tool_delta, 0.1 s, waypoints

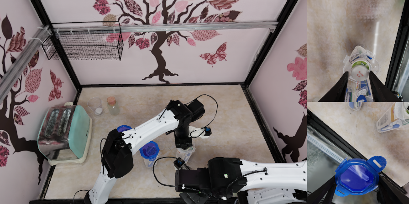R 132 693 159, -10 99 12, 75 0 66, 86. L 120 726 363, 19 98 0, 2 0 -100, 47. Camera 882, -2 77 64, 100 2 0

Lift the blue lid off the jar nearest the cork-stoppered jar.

R499501501500499499489 L502501504500501500499
